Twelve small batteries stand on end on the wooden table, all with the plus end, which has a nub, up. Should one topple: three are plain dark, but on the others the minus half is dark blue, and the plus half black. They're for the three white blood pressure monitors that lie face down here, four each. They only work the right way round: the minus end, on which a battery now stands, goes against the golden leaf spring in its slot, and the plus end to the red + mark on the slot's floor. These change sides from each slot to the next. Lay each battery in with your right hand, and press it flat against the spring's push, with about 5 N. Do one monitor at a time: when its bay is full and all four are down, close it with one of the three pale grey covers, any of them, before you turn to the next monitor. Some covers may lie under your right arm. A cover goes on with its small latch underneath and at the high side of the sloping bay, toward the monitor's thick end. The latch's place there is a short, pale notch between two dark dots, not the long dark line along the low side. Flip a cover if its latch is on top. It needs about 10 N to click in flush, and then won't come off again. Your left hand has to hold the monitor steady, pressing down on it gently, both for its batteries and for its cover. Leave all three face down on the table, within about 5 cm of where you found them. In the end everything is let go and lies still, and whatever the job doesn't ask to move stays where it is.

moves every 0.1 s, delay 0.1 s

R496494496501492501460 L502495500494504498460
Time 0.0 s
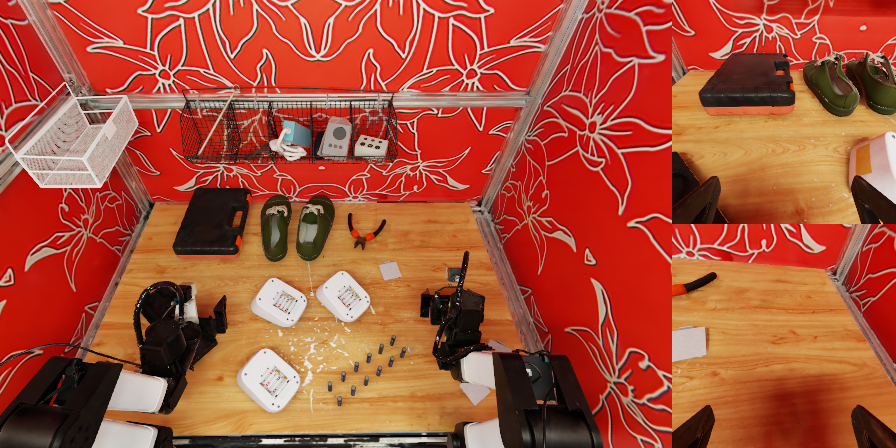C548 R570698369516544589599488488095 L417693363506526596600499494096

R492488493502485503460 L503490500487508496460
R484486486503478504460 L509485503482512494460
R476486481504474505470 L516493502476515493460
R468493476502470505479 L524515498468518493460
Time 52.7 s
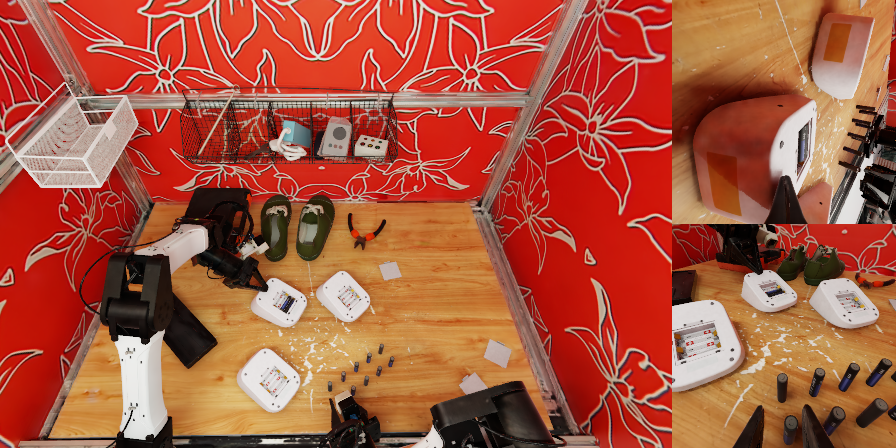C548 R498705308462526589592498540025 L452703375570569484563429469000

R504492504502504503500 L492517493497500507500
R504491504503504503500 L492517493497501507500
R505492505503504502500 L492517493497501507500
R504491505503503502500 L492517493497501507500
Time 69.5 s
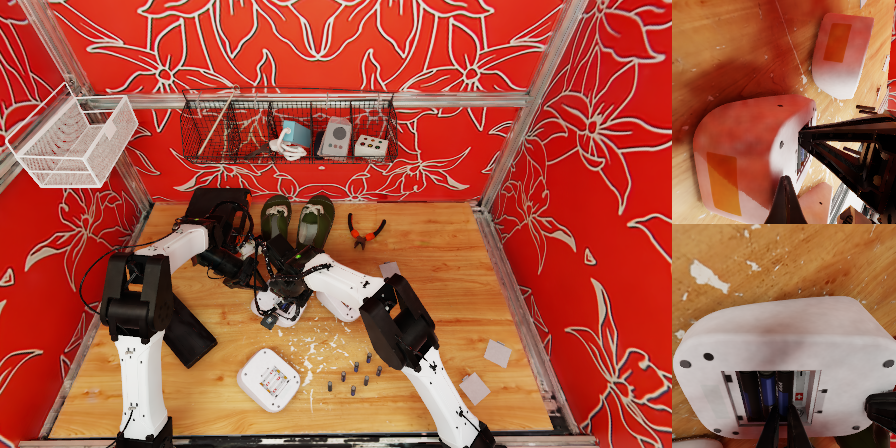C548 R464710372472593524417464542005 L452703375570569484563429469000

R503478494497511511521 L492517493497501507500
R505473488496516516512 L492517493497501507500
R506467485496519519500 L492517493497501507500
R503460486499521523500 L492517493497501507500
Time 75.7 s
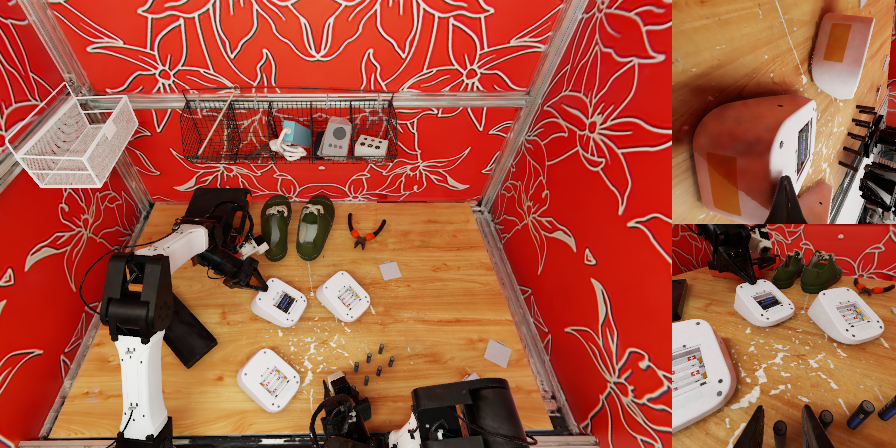C548 R494703317464525590593500537025 L452703375570569484563429469000

R498514498 L492517493497501507500
R500515498 L492517493497501507500
R500513499 L492517493497501507500
R500512499 L492517493497501507500
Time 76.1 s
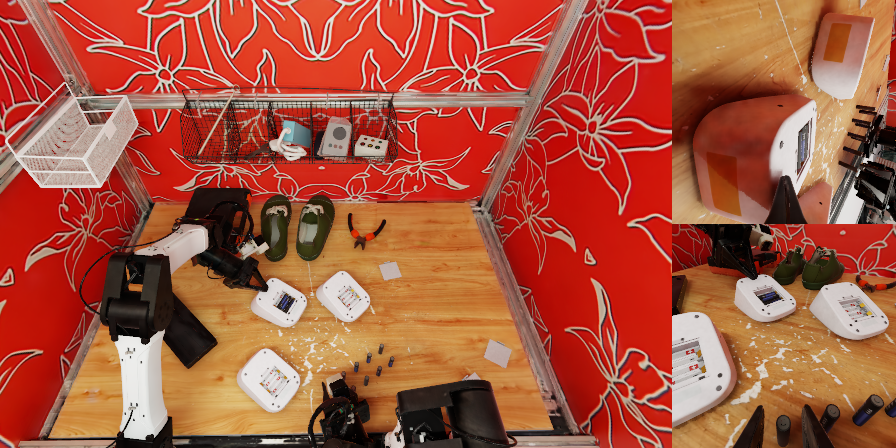C548 R494706316464525590593500537025 L452703375570569484563429469000

R501512499 L492517493497501507500
R501511499 L492517493497501507500
R501510499 L492517493497501507500
R501509499 L492517493497501507500
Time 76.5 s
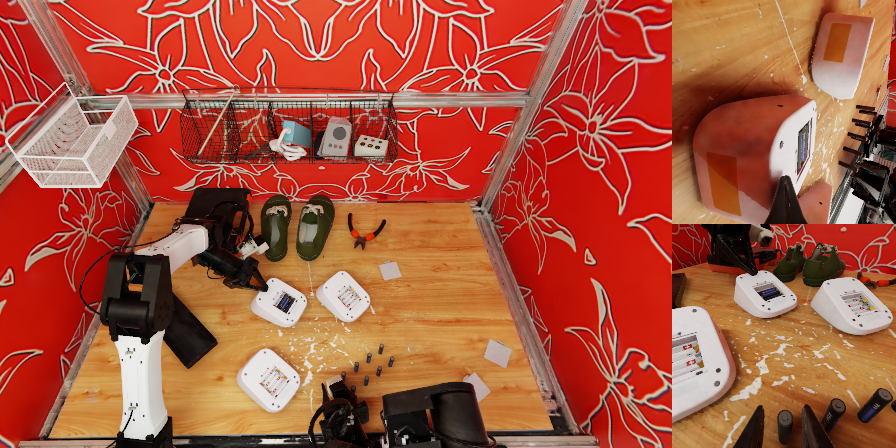C548 R493708316464525590593500537025 L452703375570569484563429469000

R502507499 L492517493497501507500
R502505499 L492517493497501507500
R502505499 L492517493497501507500
R503506499 L492517493497501507500
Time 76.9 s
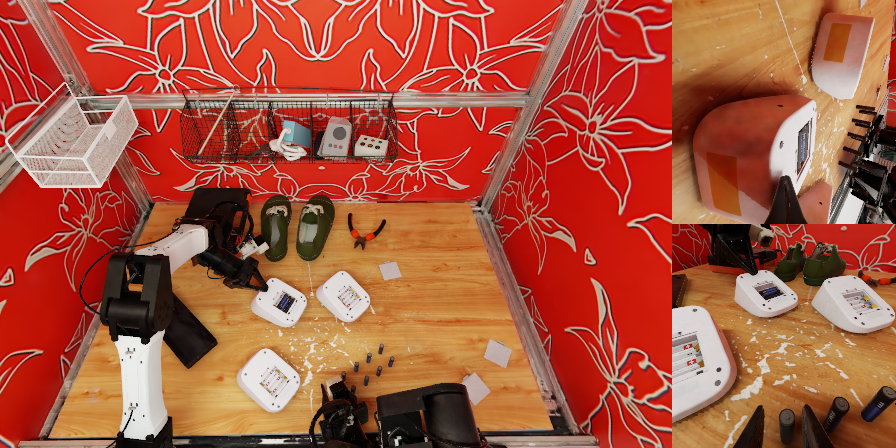C548 R493709316464524590593502537025 L452703375570569484563429469000

R503506499 L492517493497501507500
R503505500 L492517493497501507500
R502503500 L492517493497501507500
R502502500 L492517493497501507500
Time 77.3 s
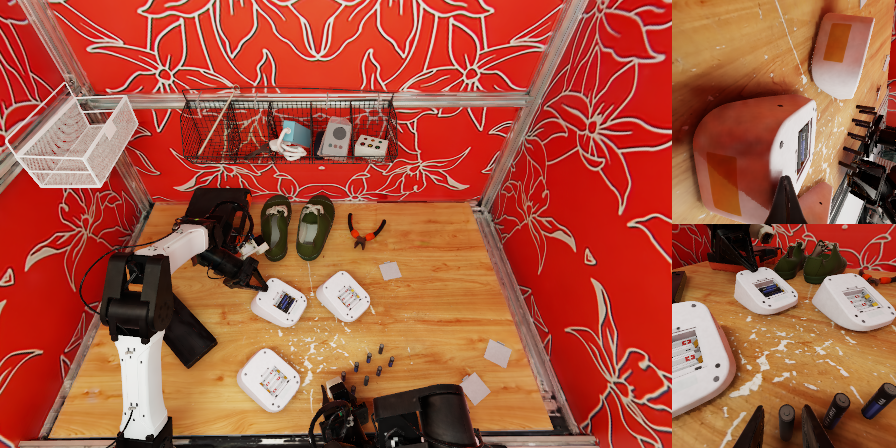C548 R493710316464525590593500537025 L452703375570569484563429469000

R502501500 L492517493497501507500
R502501500 L492517493497501507500
L492517493497501507500
L492516493497501507500
L492517493497500507500
L492517493497501507500
L492517493497501507500
R501500500500500499474 L492517493497501507500
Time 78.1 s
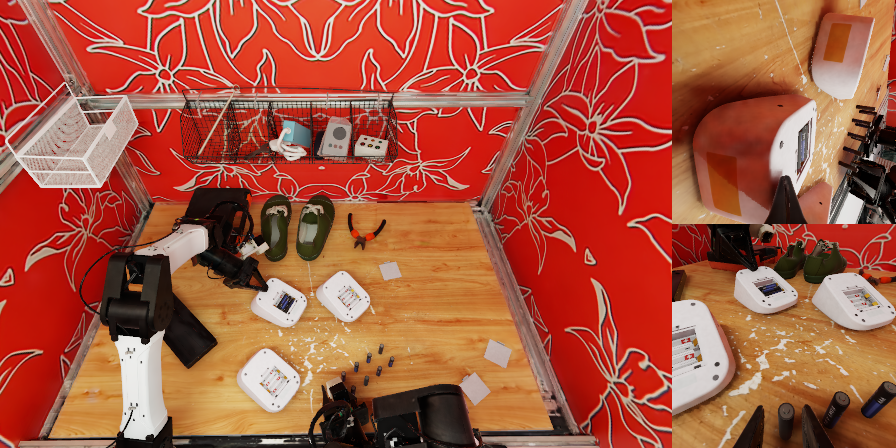C548 R493710316464525590593500537025 L452703375570569484563429469000

R501500500500500499474 L492517493497501507500
R501500500500500499490 L492517493497501507500
R500500500500500499491 L492517493497501507500
R500500500500500499491 L492517493497501507500
L492517493497501507500
R500490500 L492517493497501507500
R501481501 L492517493497500507500
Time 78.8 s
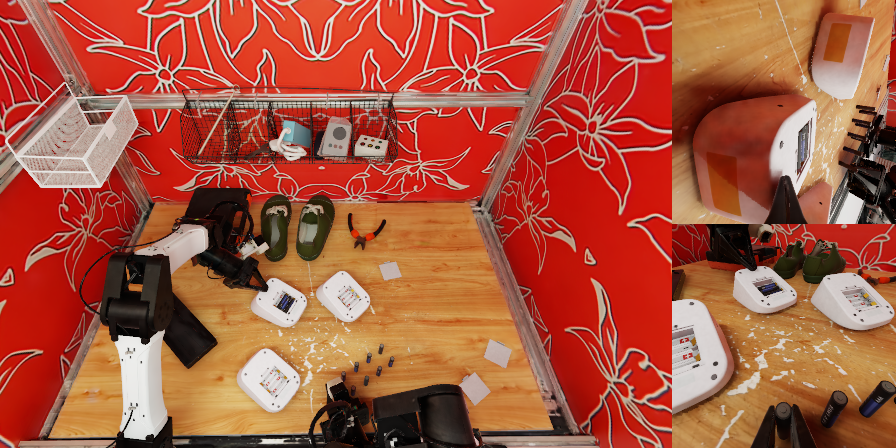C548 R494710316464525590593499537009 L452703375570569484563429469000

R498473503492501502491 L492517493497501507500
R497473506484503504491 L492517493497501507500
R492481516478504504491 L492517493497501507500
R489491523474504502491 L492517493497501507500
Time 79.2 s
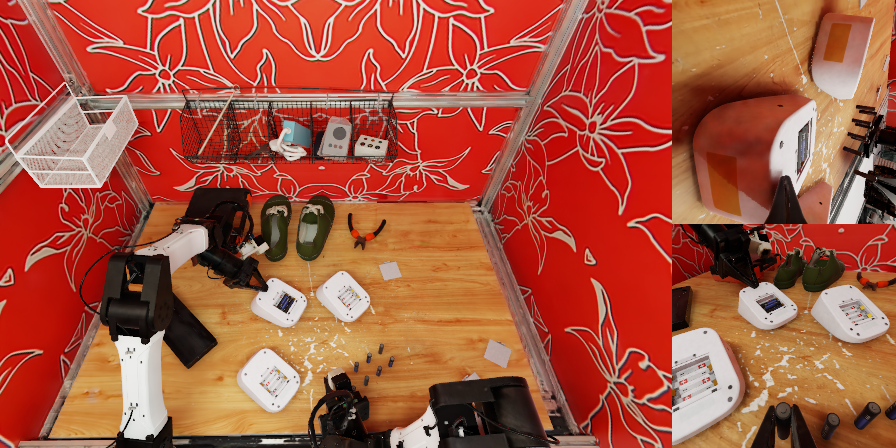C548 R492699317464528589593510535009 L452703375570569484563429469000

R488506527472503498491 L492517493497501507500
R485510526470501499491 L492517493497501507500
R480508526469500503491 L492517493497501507500
R478506526469500506491 L492517493497501507500
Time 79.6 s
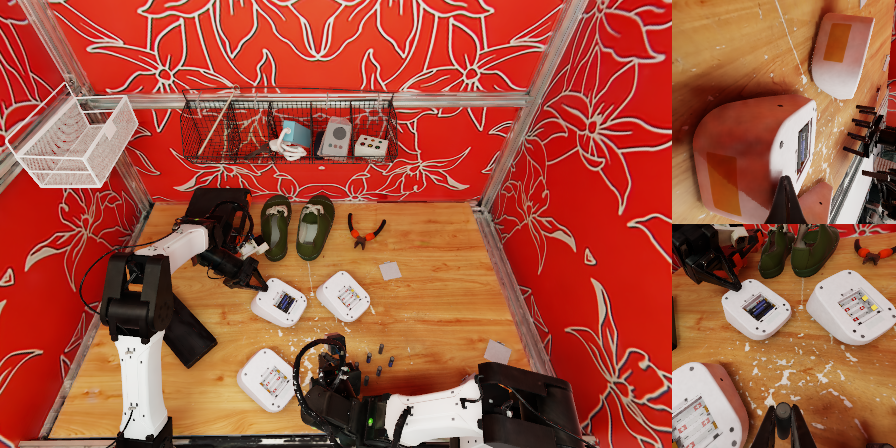C548 R489696328470548583595519523009 L452703375570569484563429469000

R476507525469500507491 L492517493497501507500
R475510524469500507491 L492517493497501507500
R474510524469500507491 L492517493497501507500
R474509525470501508491 L492517493497501507500
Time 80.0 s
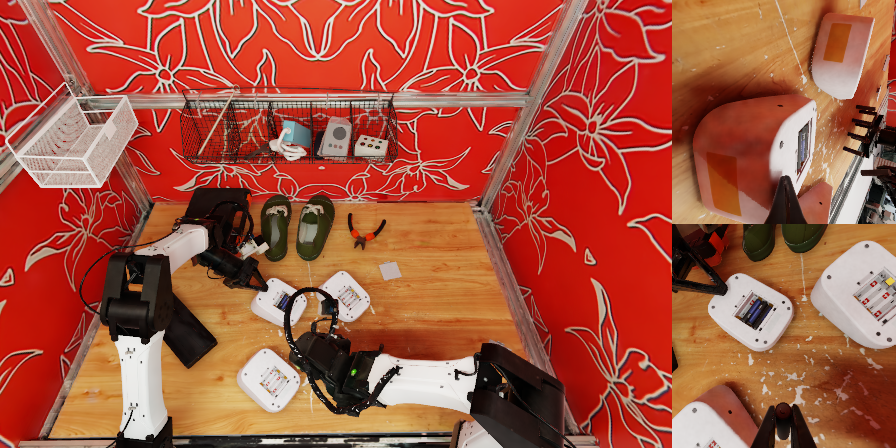C548 R484696339471567569595530511009 L452703375570569484563429469000

R474507525470501509491 L492517493497501507500
R474507525470502509491 L492517493497501507500
R475506525470502510491 L492517493497501507500
R475506524470502510491 L492517493497501507500
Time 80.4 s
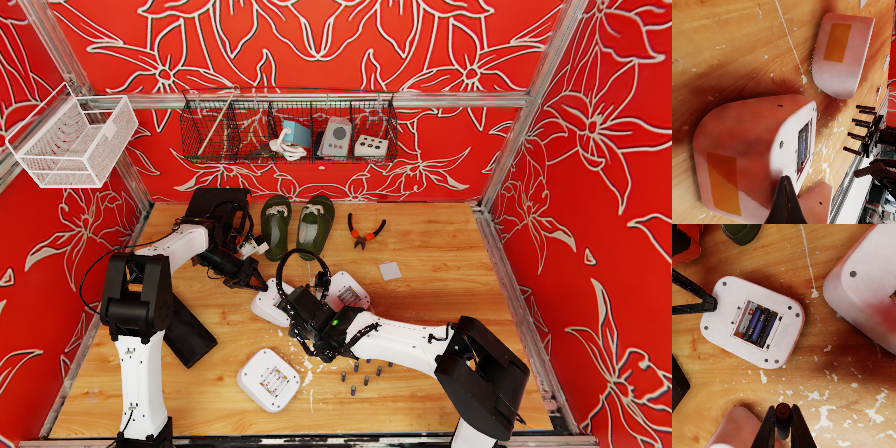C548 R478697350469580551592538496009 L452703375570569484563429469000

R476506523470502510491 L492517493497501507500
R476506523470502510491 L492517493497501507500
R477506523469503509491 L492517493497501507500
R478506522469503509491 L492517493497501507500
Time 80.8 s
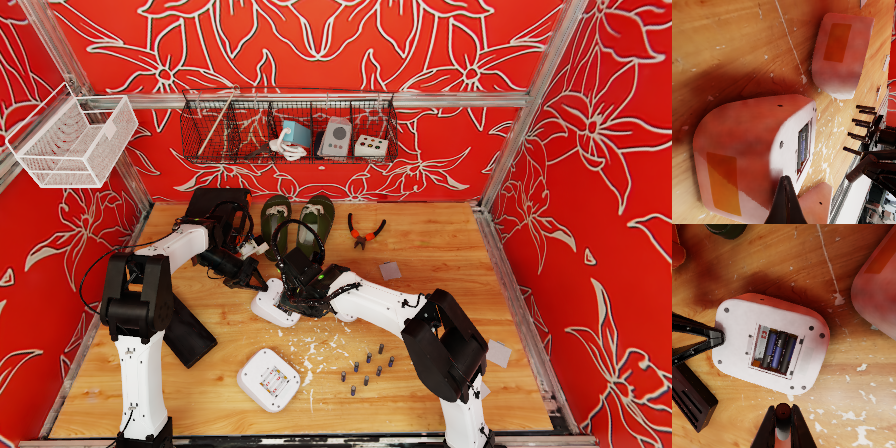C548 R470698362464588531588543480009 L452703375570569484563429469000

R486506511476501507491 L492517493497500507500
R489508506476501507491 L492517493497501507500
R490509503476502506491 L492517493497501507500
R487506508480502507491 L492517493497501507500
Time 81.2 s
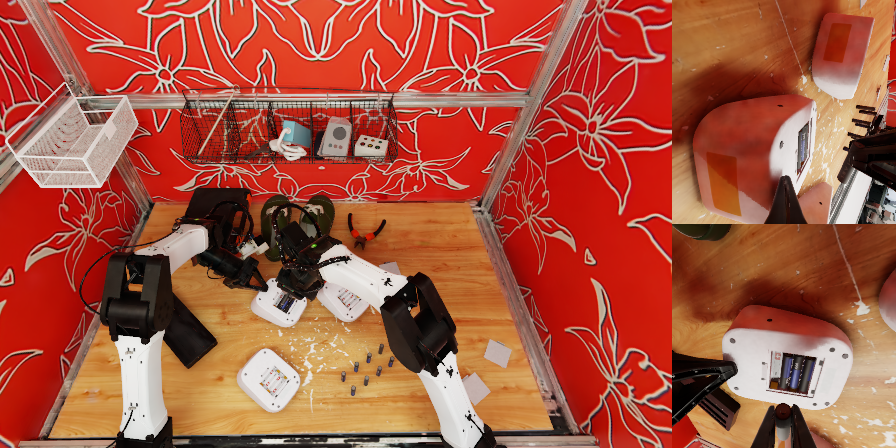C548 R466699369460591513585542467009 L452703375570569484563429469000

R491512503485501505491 L492517493497501507500
R496515498489500503491 L492517493497501507500
R495514498493499503491 L492517493497501507500
R493510501496499504491 L492516493497501507500
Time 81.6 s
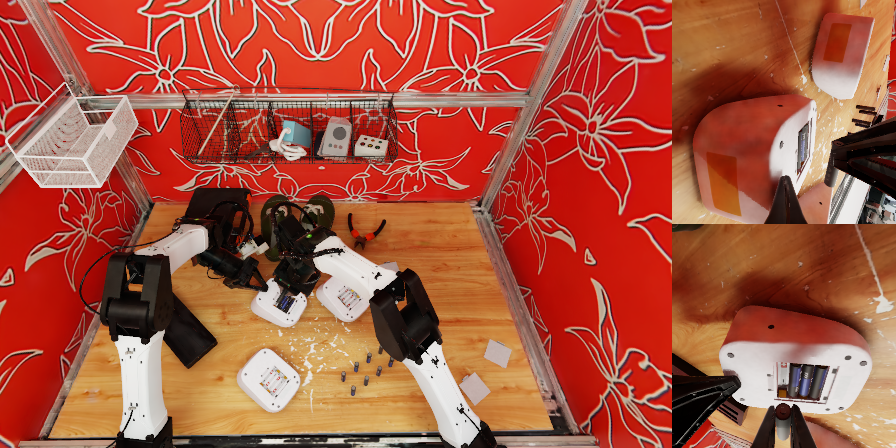C548 R464702370459591503583539460009 L452703375570569484563429469000

R492509504498499504491 L492517493497501507500
R492509505498499504491 L492517493497501507500
R491511506498499504491 L492517493497501507500
R491512506499500504491 L492517493497501507500
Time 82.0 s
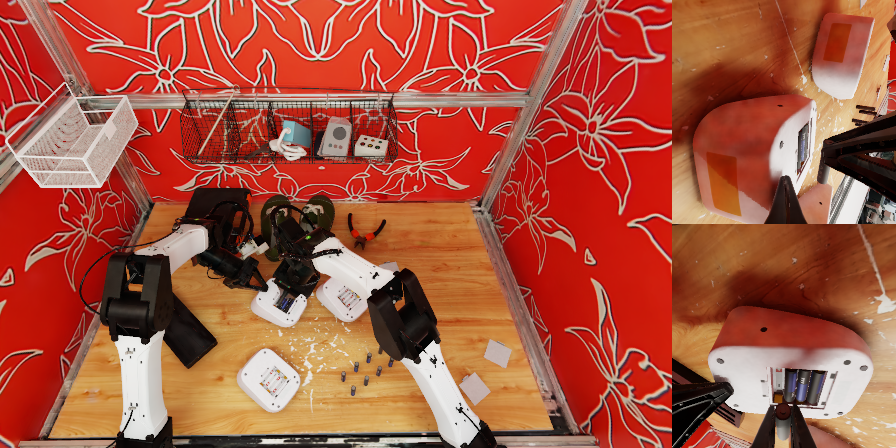C548 R464704370459591501583538460009 L452703375570569484563429469000

R491509507499500505491 L492517493497501507500
R492505507500500505491 L492517493497501507500
R493505506499499505491 L492517493497501507500
R494505505499499504491 L492517493497501507500
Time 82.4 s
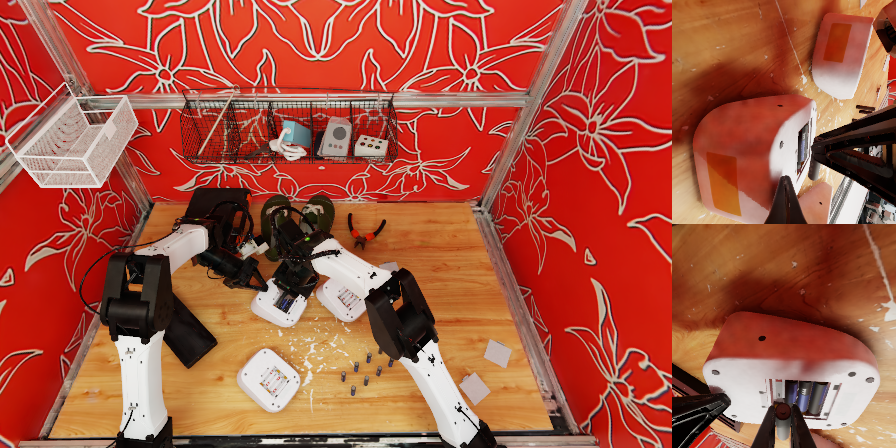C548 R463706370459591501583538459009 L452703375570569484563429469000

R495506504498499504491 L492517493497501507500
R495506504498499504491 L492517493497501507500
R495506504498499504491 L492517493497501507500
R494505503499499503491 L492517493497501507500
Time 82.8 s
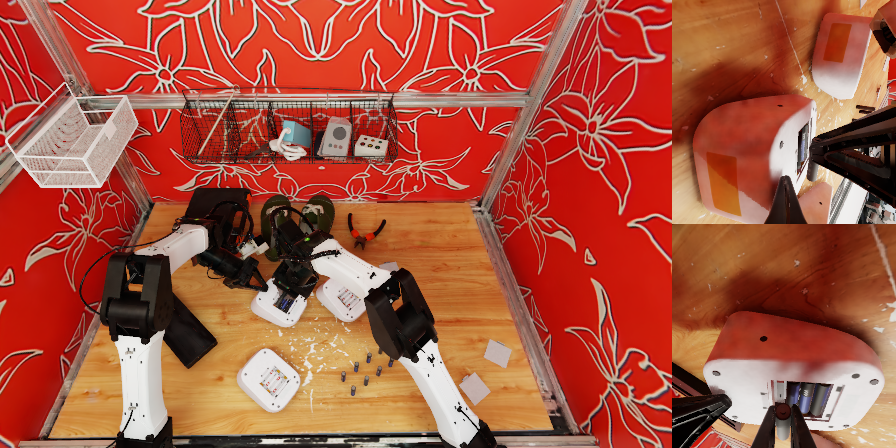C548 R463707370458591500583539459009 L452703375570569484563429469000

R495500503 L492517493497501507500
R496497503 L492517493497501507500
R498497502 L492517493497501507500
R500498501 L492517493497501507500
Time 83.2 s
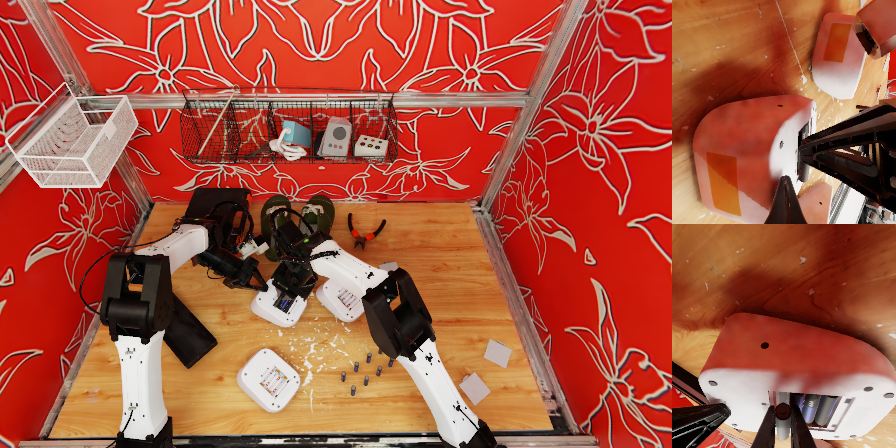C548 R461708371456590499582540459009 L452703375570569484563429469000

R500498501 L492517493497501507500
L492517493497501507500
L492517493497501507500
L492517493497501507500
